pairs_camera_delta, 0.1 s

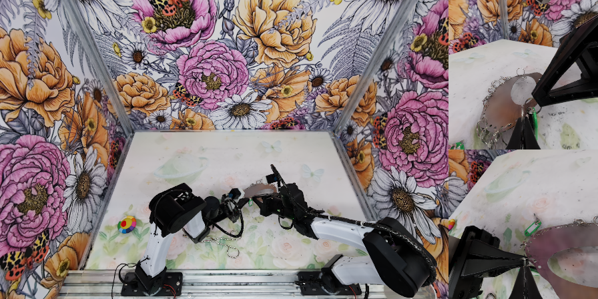R 124 196 870, -68 -9 73, 74 -7 67, 1. L 89 209 897, 86 -28 44, 50 65 -57, 2. Camera 886, 0 -65 -76

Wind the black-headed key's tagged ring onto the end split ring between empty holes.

R: position x=+1 y=+1 z=+2 rotation rx=-0.2 ry=+0.2 rz=-0.1 grip=-1 | L: position x=+1 y=+2 z=-1 rotation rx=+0.0 ry=+0.1 rz=+0.2 grip=-2
